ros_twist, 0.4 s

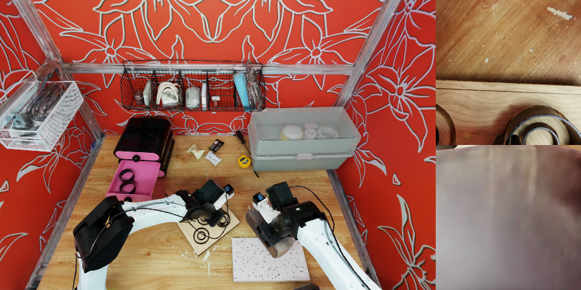R 207 -227 124, 20 13 -97, 54 -84 0, 65. L 307 -54 42, 31 -36 -88, -75 -66 0, 4. Camera -74 -65 877, 66 2 -75, 2 -100 -1

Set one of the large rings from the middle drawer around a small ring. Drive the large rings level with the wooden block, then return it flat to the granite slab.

right_twist: {linear: {x: 0.001, y: 0.000, z: 0.000}, angular: {x: 0.00, y: 0.00, z: 0.01}}
right_gripper: {position: 0.024}
left_twist: {linear: {x: 0.001, y: -0.001, z: -0.001}, angular: {x: 0.02, y: 0.02, z: 0.00}}
left_gripper: {position: 0.019}
